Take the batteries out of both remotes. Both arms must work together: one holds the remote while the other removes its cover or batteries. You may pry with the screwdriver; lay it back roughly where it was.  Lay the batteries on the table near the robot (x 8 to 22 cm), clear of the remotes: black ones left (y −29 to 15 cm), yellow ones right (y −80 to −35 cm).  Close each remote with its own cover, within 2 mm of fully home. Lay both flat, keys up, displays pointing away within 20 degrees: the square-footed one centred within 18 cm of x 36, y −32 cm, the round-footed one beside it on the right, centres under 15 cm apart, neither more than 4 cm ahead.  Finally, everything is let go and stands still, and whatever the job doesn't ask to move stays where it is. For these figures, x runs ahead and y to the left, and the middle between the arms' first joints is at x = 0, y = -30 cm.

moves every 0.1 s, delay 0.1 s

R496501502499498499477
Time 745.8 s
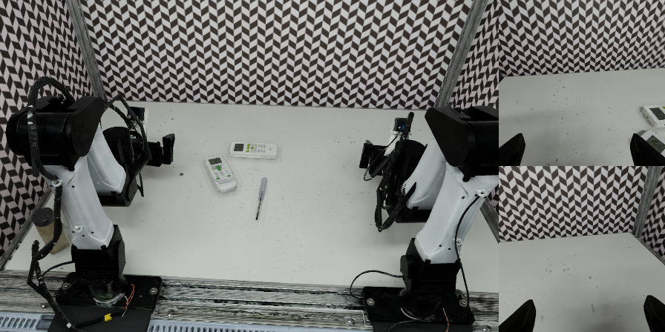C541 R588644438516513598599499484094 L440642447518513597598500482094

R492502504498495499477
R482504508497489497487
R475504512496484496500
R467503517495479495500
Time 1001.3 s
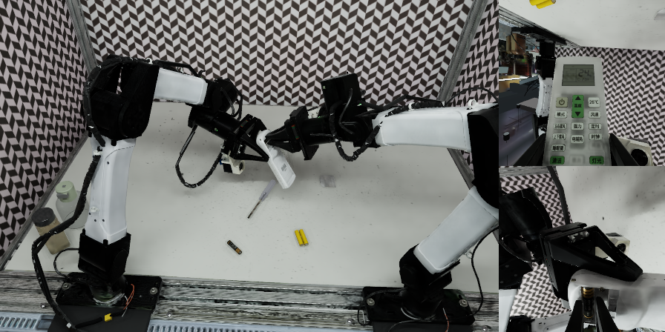C541 R511626419417544535536589473009 L514634417586527457542510590053

R500500499500500500495
R500500499500500500495
R500500499500500500504
hold
hold
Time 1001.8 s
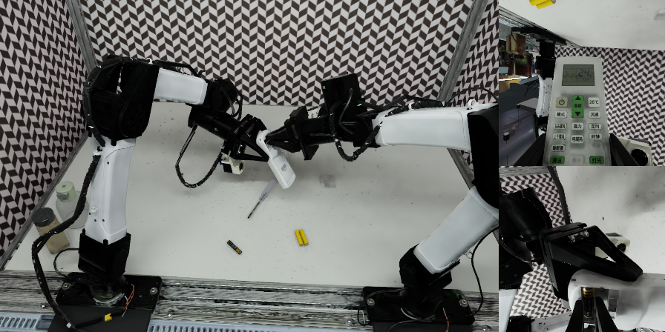C541 R511626419417544535536589473009 L514634417586527457542510590053

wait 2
R502499499
R503498498
R507495497
R510493495
R514491494
R516489493
R515490494 L498502503
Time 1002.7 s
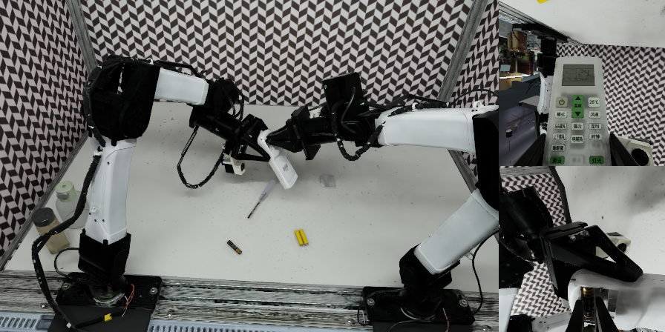C541 R512625418418545535537589472009 L515633415586525455544510589053

R514490496 L498503504501498502490
R509492497 L498504504501498502490
R506493499 L498504503501498502490
R505493500502498502500 L498504502
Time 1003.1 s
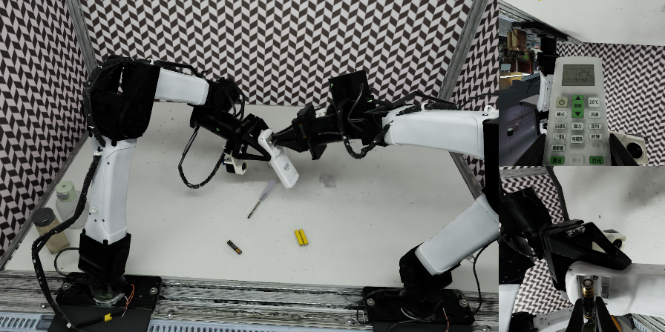C541 R514624416419547535538588470009 L515633416586524456543510590053

R504492500503499502500 L498504500
R504491501503499502500 L499504500
R504491501503499502500 L499504500
R503492501503499502500 L499503500
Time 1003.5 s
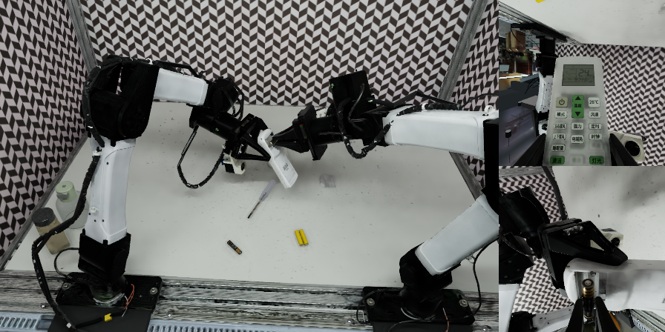C541 R515624416418546534538588470009 L515633416586525456542510590053

R502493501
R500496500
R500498500
R500498501
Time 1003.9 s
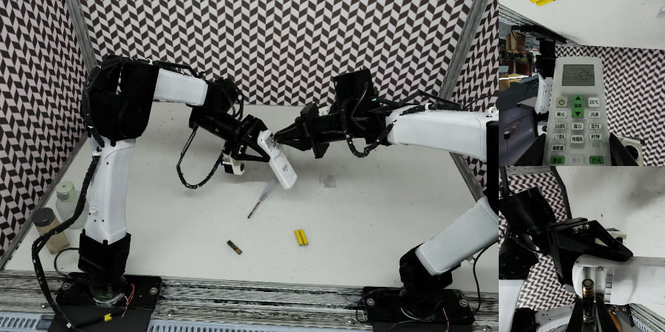C541 R516623416417545534537589472009 L515634416586526457542510590053

hold
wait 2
R501498497500500499509
R502497494500499498500
R498500479501496494500
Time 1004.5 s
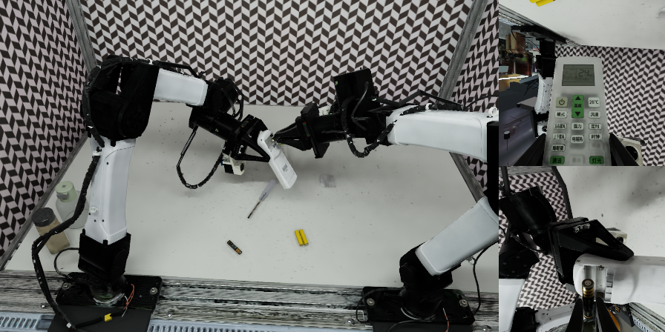C541 R516622416417545534537589473009 L515634416586526457542510590053

R493506466500493490500
R493508469499494490500
R491514467499493487500
R491519467498494485500
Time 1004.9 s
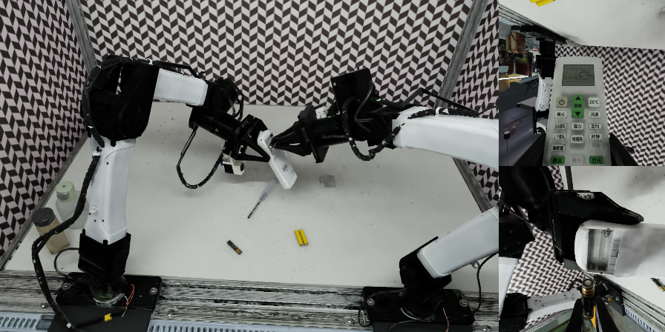C541 R514621408417548529543588478009 L515634416586526457542510590053

R488519464499493483500
R488517462500492483500
R488516464501493482500
R490512470502494484500
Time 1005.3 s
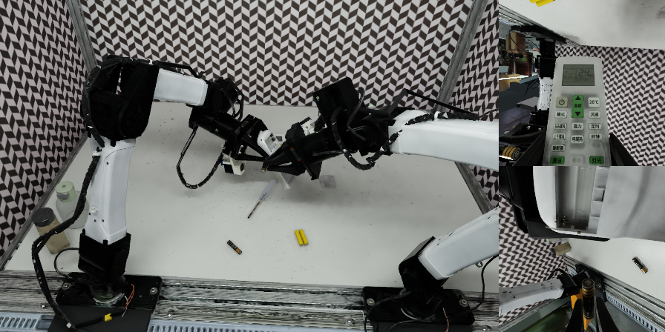C541 R509627395422559520557581483009 L515634416586526457542510590053

R489512471503494483500
R488515472503493481500
R490514479502495483500
R489519480502494481500
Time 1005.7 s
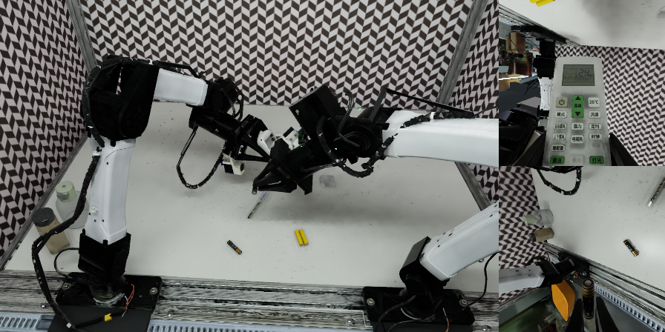C541 R503629383428569512568573492009 L515634416586526457542510590053

R488523480502493479500
R484526479503490477500
R484528480503488477500
R487529488504488476500
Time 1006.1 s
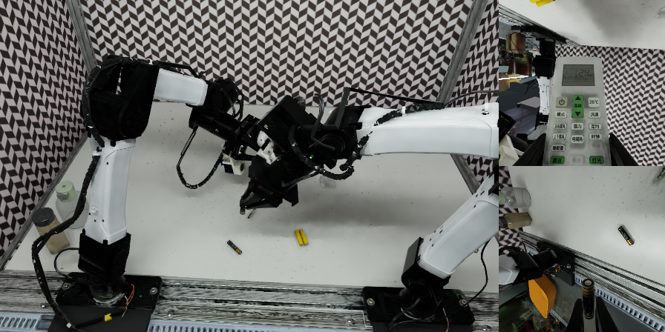C541 R497635375440580506580560502009 L515634416586526457542510590053

R488530492504488475500
R488531498504487475500
R489533501504487475500
R491535506504486474500
